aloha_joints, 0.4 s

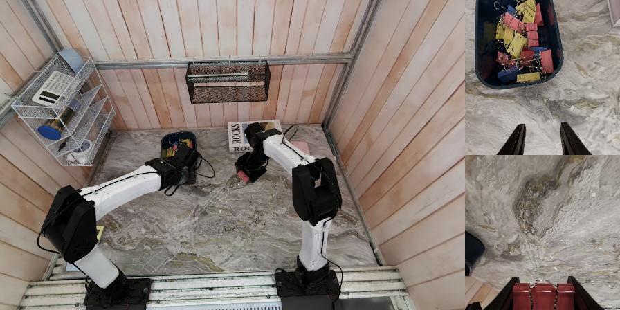R joints 19 110 89 -58 -18 67, 364 -123 106, 5 36 -93, -72 -64 -28, 49. L joints -37 98 72 -34 -24 -29, 370 106 132, 60 5 -80, -2 -100 -7, 34. Camera -142 -72 857, 64 -1 -77, -4 -100 -2
[-0.654, 1.705, 1.251, -0.601, -0.418, -0.509, 0.39, 0.338, 1.925, 1.552, -1.016, -0.311, 1.165, 0.56]

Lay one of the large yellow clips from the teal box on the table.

[-0.563, 1.929, 1.537, -0.820, -0.378, -0.613, 0.38, 0.264, 1.883, 1.452, -1.049, -0.151, 1.189, 0.48]
